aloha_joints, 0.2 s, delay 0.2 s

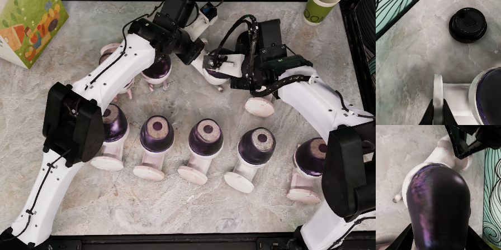R joints 15 106 72 -21 -4 -72, 451 -172 96, 55 21 -81, 83 -10 54, 64. L joints -33 149 136 -38 9 16, 530 -69 70, 44 -46 -77, -77 -63 -6, 12. Camera -1 -21 828, 37 -3 -93, -1 -100 2
[-0.569, 2.599, 2.372, -0.664, 0.157, 0.277, 0.13, 0.257, 1.846, 1.265, -0.364, -0.069, -1.248, 0.69]

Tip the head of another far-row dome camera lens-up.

[-0.567, 2.592, 2.342, -0.636, 0.152, 0.281, 0.00, 0.400, 2.078, 1.758, -0.903, 0.319, -1.711, 0.52]
